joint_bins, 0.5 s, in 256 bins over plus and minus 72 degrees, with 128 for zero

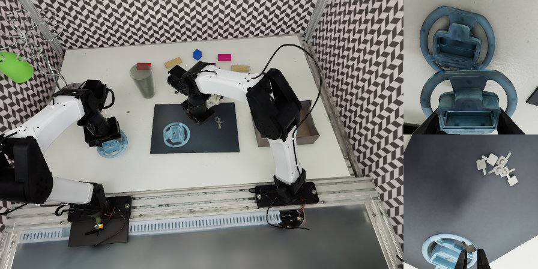R joints 45 113 89 -62 0 96, 272 -35 68, 1 1 -100, -78 -63 -2, 9. L joints -10 78 51 -62 -1 -24, 211 271 77, -1 0 -100, 26 -97 0, 59. Camera -182 -31 836, 46 -1 -89, -7 -100 -2

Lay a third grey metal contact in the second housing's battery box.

142 155 163 119 129 136 8 128 128 128 128 128 128 144
